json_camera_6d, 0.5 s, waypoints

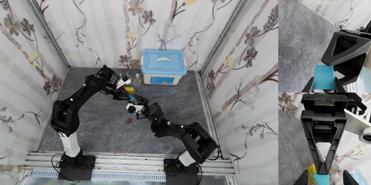R -40 37 873, -71 -60 37, 48 -80 -36, 50. L -63 28 877, 86 42 28, 8 44 -90, 29. Camera 974, 2 -54 -84
{"right": {"position": [-0.040, 0.037, 0.873], "rotation": [-0.513, 0.081, -0.855, 0.480, -0.798, -0.364], "gripper": 0.050}, "left": {"position": [-0.063, 0.028, 0.877], "rotation": [0.499, -0.796, -0.344, 0.077, 0.436, -0.897], "gripper": 0.029}}

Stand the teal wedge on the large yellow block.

{"right": {"position": [-0.023, 0.057, 0.870], "rotation": [-0.522, 0.013, -0.853, 0.516, -0.791, -0.328], "gripper": 0.051}, "left": {"position": [-0.079, 0.017, 0.876], "rotation": [0.517, -0.768, -0.378, 0.067, 0.476, -0.877], "gripper": 0.018}}
